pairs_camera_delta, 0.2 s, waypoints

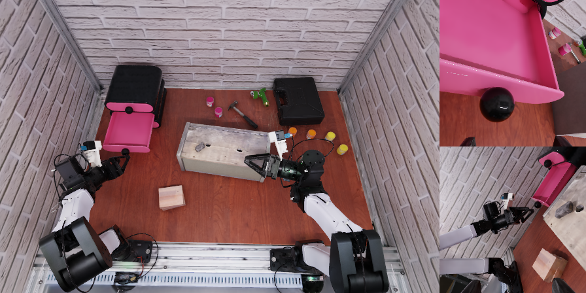R 93 44 807, -97 -22 13, 14 -7 99, 53. L -358 49 936, 44 -46 77, 80 -20 -57, 57. Camera 961, 1 -48 -88

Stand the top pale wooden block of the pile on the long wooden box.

R: position x=-1 y=+3 z=-2 rotation rx=+26.7 ry=+6.3 rz=-2.8 grip=+2 | L: position x=+38 y=+36 z=-18 rotation rx=+1.9 ry=+1.4 rz=+21.0 grip=+1
